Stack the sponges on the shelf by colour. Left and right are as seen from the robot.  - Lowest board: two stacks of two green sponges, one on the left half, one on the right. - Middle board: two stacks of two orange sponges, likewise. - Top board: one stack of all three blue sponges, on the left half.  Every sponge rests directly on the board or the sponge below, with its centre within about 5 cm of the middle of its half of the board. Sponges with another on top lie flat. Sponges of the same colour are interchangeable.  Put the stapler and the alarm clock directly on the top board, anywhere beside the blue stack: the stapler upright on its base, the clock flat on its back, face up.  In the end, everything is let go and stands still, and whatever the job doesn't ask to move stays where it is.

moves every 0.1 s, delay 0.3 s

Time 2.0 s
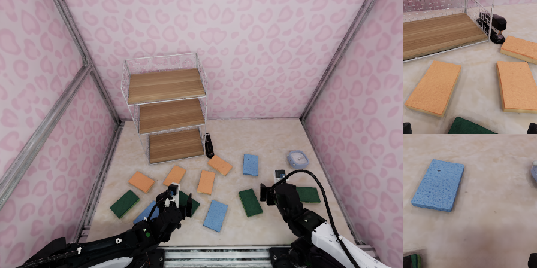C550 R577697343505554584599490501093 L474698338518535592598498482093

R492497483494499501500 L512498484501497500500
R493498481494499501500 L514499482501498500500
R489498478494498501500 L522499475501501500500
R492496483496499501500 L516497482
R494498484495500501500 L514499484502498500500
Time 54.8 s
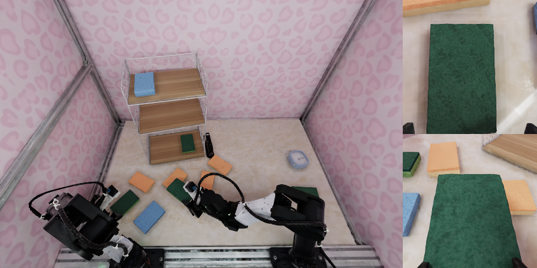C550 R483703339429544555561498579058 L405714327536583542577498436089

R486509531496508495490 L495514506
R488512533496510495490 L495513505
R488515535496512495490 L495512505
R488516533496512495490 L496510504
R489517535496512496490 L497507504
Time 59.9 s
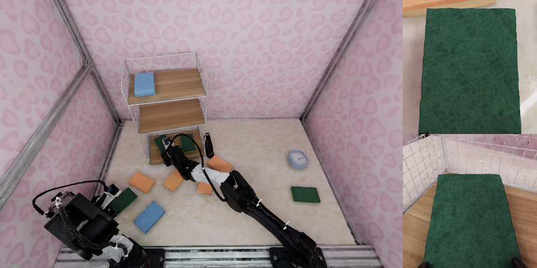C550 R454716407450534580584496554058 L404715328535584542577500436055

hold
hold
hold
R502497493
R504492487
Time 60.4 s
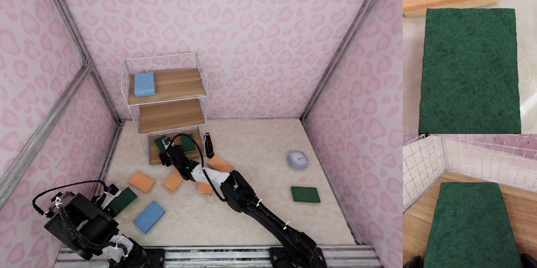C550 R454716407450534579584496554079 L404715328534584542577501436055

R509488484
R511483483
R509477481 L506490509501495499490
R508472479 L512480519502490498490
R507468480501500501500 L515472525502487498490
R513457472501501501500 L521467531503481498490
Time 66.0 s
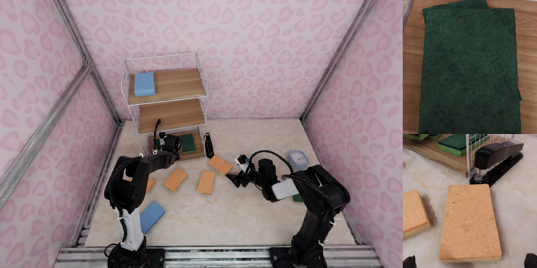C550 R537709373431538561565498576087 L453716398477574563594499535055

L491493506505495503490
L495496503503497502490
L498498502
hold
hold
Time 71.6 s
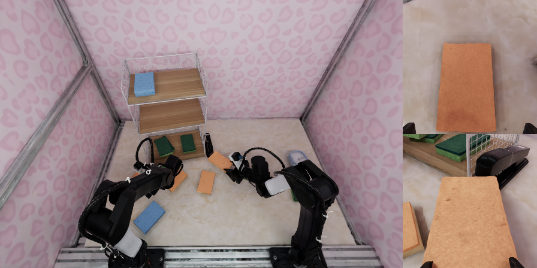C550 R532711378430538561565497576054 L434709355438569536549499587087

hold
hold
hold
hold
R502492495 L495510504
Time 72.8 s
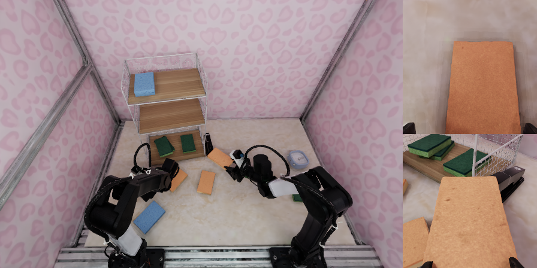C550 R530699375430533563565494576054 L430717354435569532546502589087

R491473491499511504490 L503513507501502498500
R490472492499511504490 L503512506
R495482498499509503490 L503509506
R492478502500510503490 L503507505
R488471503501510504490 L503505504
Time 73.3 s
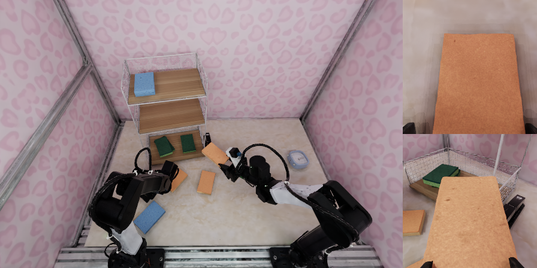C550 R523684369431525568569495572054 L429722355436569534547501588087

R481461500503510505490 L503505503
R487465502503509505490 L503505502
R488467506503511505490 L503505502
R487470509502513504490 L503504502
R480466508502513504490 L503504501
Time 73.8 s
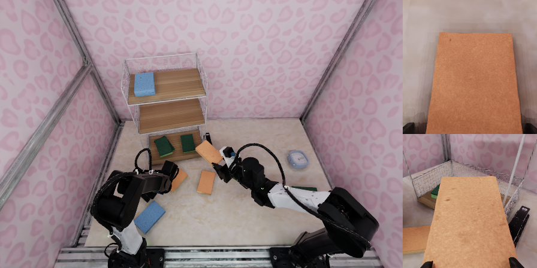C550 R515675365434522572573496568054 L429723356436569535547500588087

R484473509501511503490 L503503501
R485480516500513502490 L503503500
R483488522497515499490 L503503500
R475487525497516499490 L502503500
R482491519497513499490 L502503500
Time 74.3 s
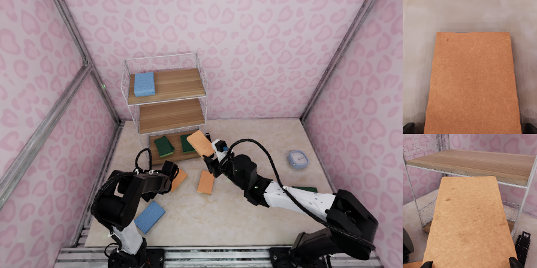C550 R506659364439513578578496562054 L429723356436568535548500588087

R486494525497515499490 L502503500499501499460
R487498532495517497490 L502503500499501499460
R480496539494518497490 L502502499500500499460
R486502529495514497490 L503502499499500498460
R491507530494515497490 L502502498499500498460
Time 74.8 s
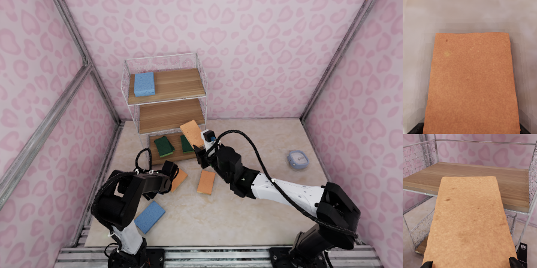C550 R498652371449514585586497551054 L429723357436568535548500587062

R493511536493516496490 L502501499500500498460
R488509544493517496490 L503501500
R490513546492518496490 L502498500
R494519544491518495490 L502495499
R502521534492515496490 L502495499
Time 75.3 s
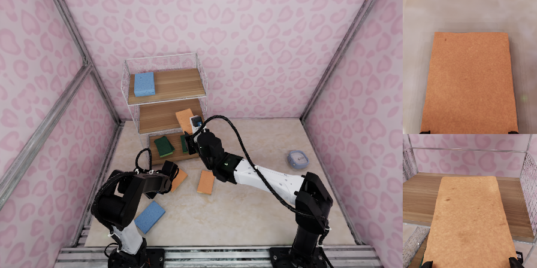C550 R490647383463517591592498538054 L429723357436568535549500587054

R507524531493514496490 L502490499
R508525529494513496490 L502485499
R506519524496511497490 L502485499
R506521521497508497490 L501479500
R507522518497506497490 L499474501
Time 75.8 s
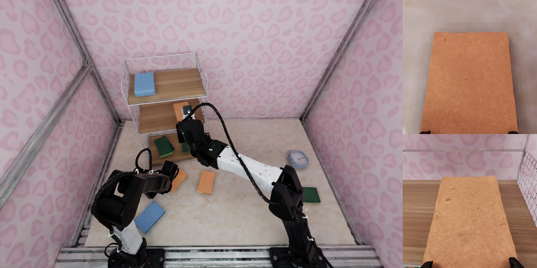C550 R484647394476524594597498525054 L430723356436569535549500587054

R506519518498505498490 L498470502502499502490
R505517518499505499490 L497468504504499503490
R504515515499505499490 L496471505505499504490
R503515515499504499490 L496476505505499504490
R503515516499504499490 L496479505505499504490
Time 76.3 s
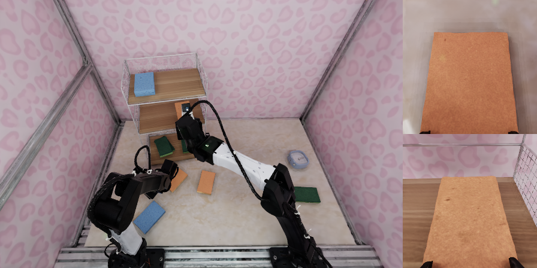C550 R485650399480526594598497521054 L431721355440573533550502587054

R503516517499504499490 L496479506505499504490
R503518518499504499490 L496479507506499504490
R503518517499503499490 L496479507506499504490
R503516514499503499490 L496481507506499504490
R503513512499503499490 L495486505504499504490
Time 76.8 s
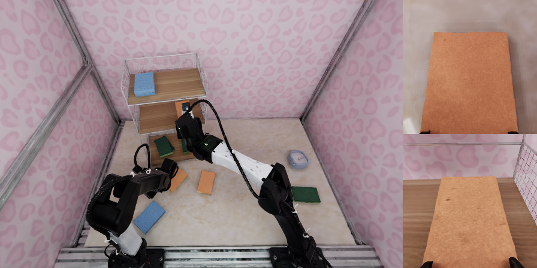C550 R484651401481526595598497520054 L431720354440573532550503587054

R502511510 L495492502502499504490
R502511510 L496496500501499503490
R502513509 L498498500
R502513509
R503513508
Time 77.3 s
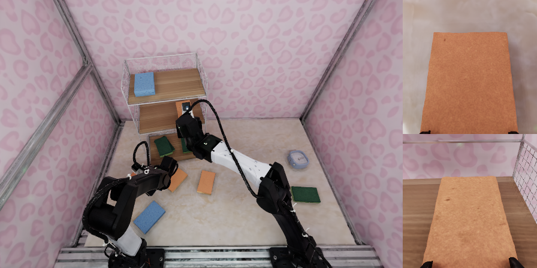C550 R484652403482526595598497519054 L430715356438570535549500587054

R504508506
R503502503
R502497501
R501498500
hold
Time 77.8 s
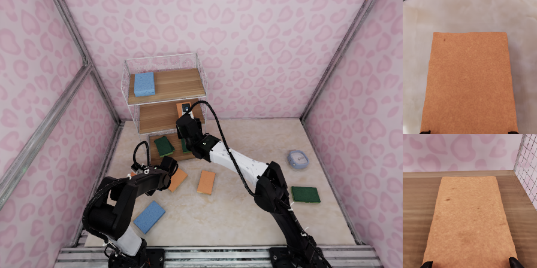C550 R485656405484528595598495518054 L430714356437569535549501587054

hold
hold
hold
hold
R500500500500500500525
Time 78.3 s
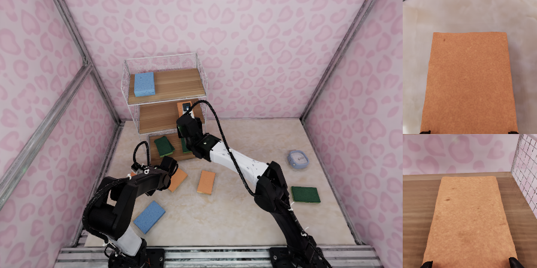C550 R485655405485527595598496517054 L430714356437569535549501587054

R500500500500500500525
R500500500500500500521
hold
hold
hold
R500499495 L514495498500505499490
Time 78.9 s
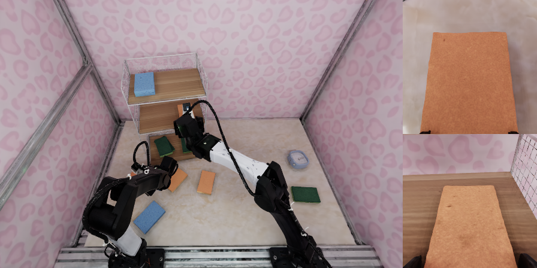C550 R485655405485527595598496517077 L430714356437569535549501587054

R500498490 L528489496500510499490
R500497486500499500500 L540484494500514499490
R501497488 L529487494499510500490
R502493484 L526492492498509501490
R502492481 L528496490497510502490
R502491478 L536496489497513502490
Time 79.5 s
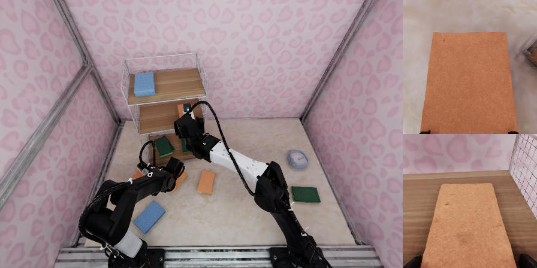C550 R486656405486527595599497516077 L439711357442569543558498581054

R502490481 L530495492498511502490
R503489480 L529495493499510502490
R504487480 L531496492499510502490
R505486478 L537496491500512503490
R504486480 L529498492500510503490
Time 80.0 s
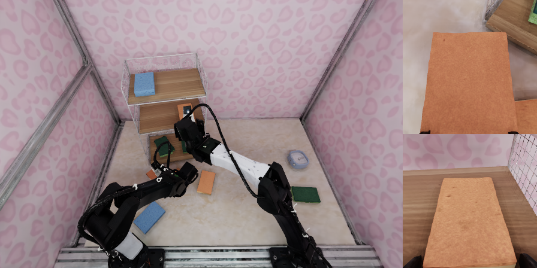C550 R486656401486527595599496516077 L453708354450570552571498571054

R508483478500497501500 L527501493499509505490
R511481475 L528503493499510506490
R514478472500497501500 L535503493499511506490
R510475476501497503500 L528503494500510505490
R516473475502497503500 L527502494500509505490
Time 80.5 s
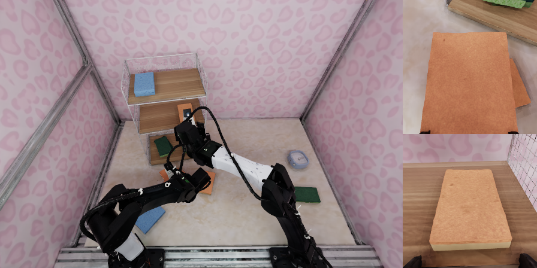C550 R487657397486529595598494517077 L468706352460569560581496559054

R523476474501496502500 L529503494500510505490
R529477472500496502500 L537503495500511505490
R522474477502496504500 L530503495500510505490
R523473479502495504500 L529504496500510505490
R526478479501494504500 L530504495500511506490
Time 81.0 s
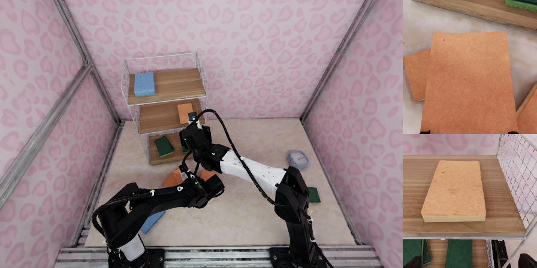C550 R493655389485531594598493518077 L483706350469568566589496546054

R530482478500492502500 L538505495501513506490
R524481482501493503500 L532505496501511505490
R526479485502493503516 L531506496500511505490
R528482484501492502516 L533507497500511505490
R532486481501491501508 L540508496500513505490
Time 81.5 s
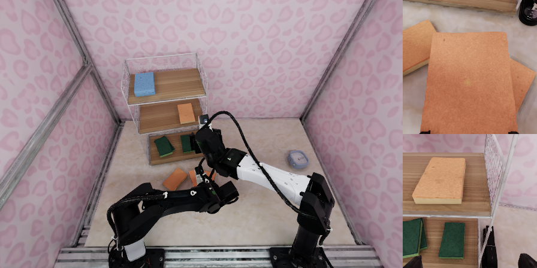C550 R503650381481532593597495522077 L498705347479568571595496532054

R525485484501492501500 L533509495500512505490
R527484483501491501500 L532512494499512504490
R529487481501490500500 L534515495499512504490
R534493479500490498500 L537517494498513504490
R537491477500489498500 L535522494497512504490
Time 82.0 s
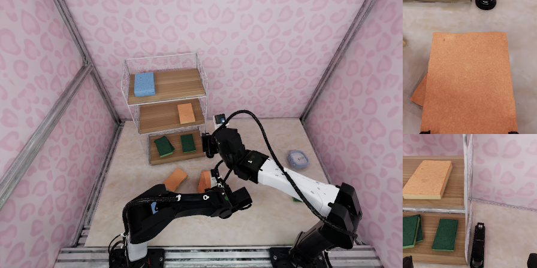C550 R514645377476531592596497527092 L512706345488567573598497519054

R536490475500488499500 L529525493497510503490
R532494475500488498500 L522526495497508503490
R532496473499488498500 L515527495497507502490
R529498473499488497500 L511525496497505502490
R527501474499489497500 L508523497497504501490
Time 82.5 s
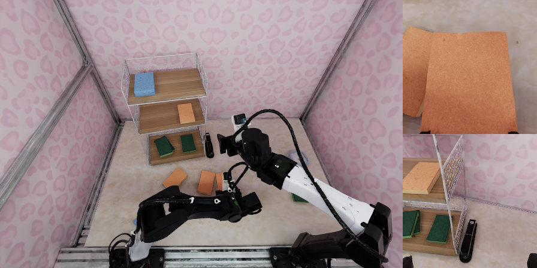C550 R530641371470531590595498532092 L524710343495567574600499508054

R517503479499490497500 L504522497497504502490
R513505481499491497500 L502521496497504503490
R510506483498491497500 L500521496497503503490
R511507483498492497500 L498523495497503504490
R510504484499493498500 L497524495497503505490
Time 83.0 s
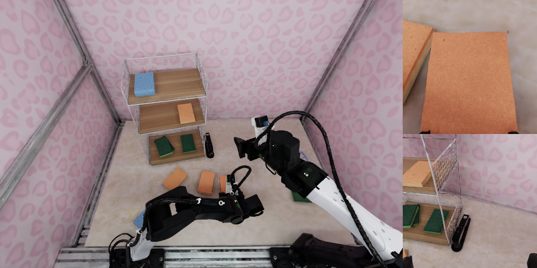C550 R542636365464530588592498538092 L528715343498567574600497505054

R507504485499493498500 L496524495497503505490
R506505486499494498500 L496523494497503505490
R505506487499494498500 L495522494497503505490
R505505487500494498500 L495521494497503505490
R506504488500495498500 L495521494497502505490
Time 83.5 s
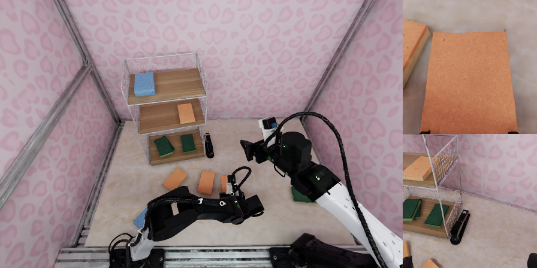C550 R547636362461531587591498541092 L529716344499567575600496505054

R503504489500495498500 L496521494497502505490
R500505491500495499500 L496520494497502505490
R499505492500495499500 L496518495497502504490
R499505493500496499500 L496516495497502504490
R499505493500496499500 L496515495497502504490
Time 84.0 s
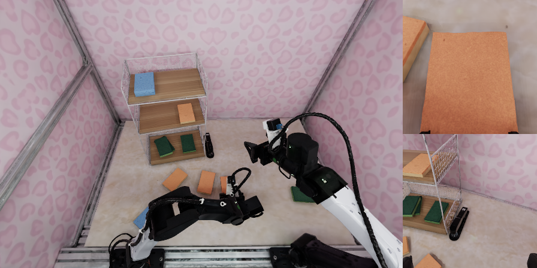C550 R550636360460532586590498543092 L528718343499567574600497504054

R498504492500496499500 L496516495497502504490
R499503494500497499500 L496514496497502503490
R499501496 L496511496498502503490
R499501498 L498505498
R499502500
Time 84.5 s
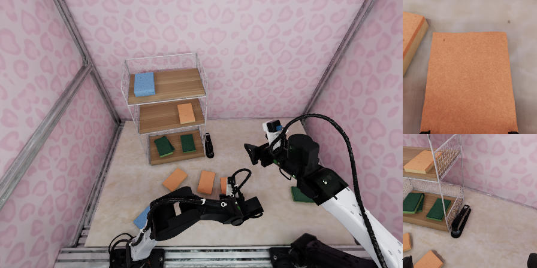C550 R550637358458533585589497545092 L528720343498567574600498504054

hold
hold
hold
hold
L500500500500500500525
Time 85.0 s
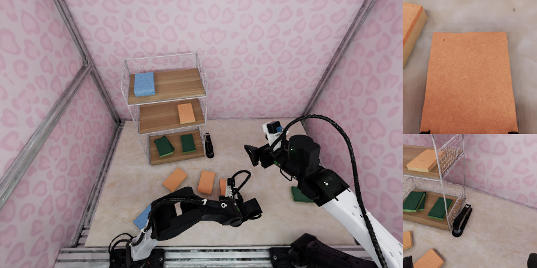C550 R549637358457533584589497546092 L527722342498569573600501502054

L500500500500500500525
L500500500500500500522
hold
hold
hold
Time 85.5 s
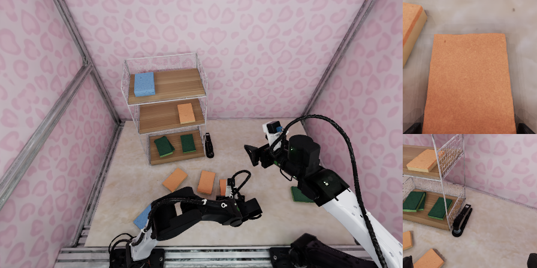C550 R549637358457533584589497546092 L527722342498569573600501502077

L500493497
L500486494
L499479491499501500500
L498471491498502499500
L488461491496506497500
L479455491494509496500
L480463493495508497500
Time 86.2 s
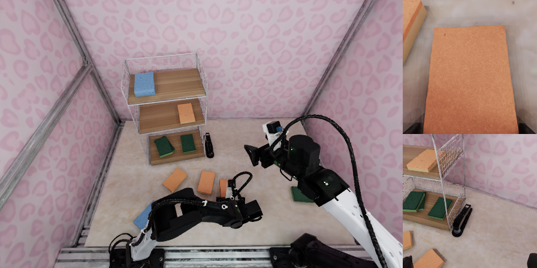C550 R549637358457533584589497546092 L527722340497569572600503500077

L476471495494509499500
L470479496493511500500
L459481493491513502500
L473479496494510499500
R497509495500501500495 L477477496495511498500
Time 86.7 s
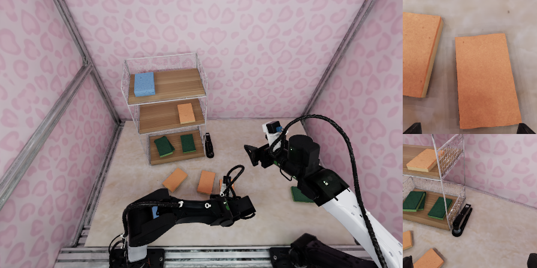C550 R549637358457533584589497546092 L519711336505574567600502491077

R495519491500503500495 L473482494494512500500
R492526487499505500500 L461484493492512501500
R495511491501505502500 L471484496495509500500
R498505493504508504500 L472484495495510500516
R499506492504510505500 L469487493494512501516
